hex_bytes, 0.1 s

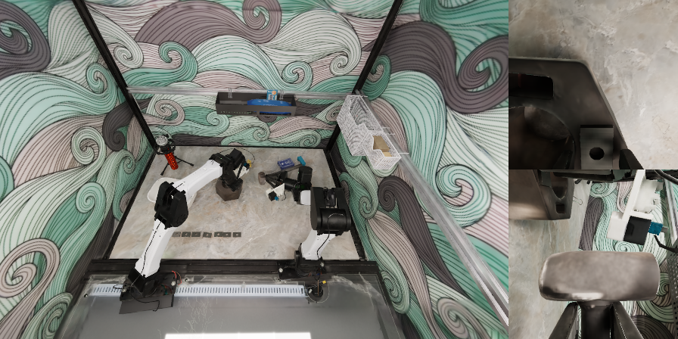R 90 728 540, -87 19 45, -13 -98 16, 20. L -74 793 530, 16 97 18, 74 0 -67, 34. Camera 882, 2 77 63, 100 -3 0

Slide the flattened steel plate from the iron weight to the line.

800800800800800800FFF800800800800800800A6C
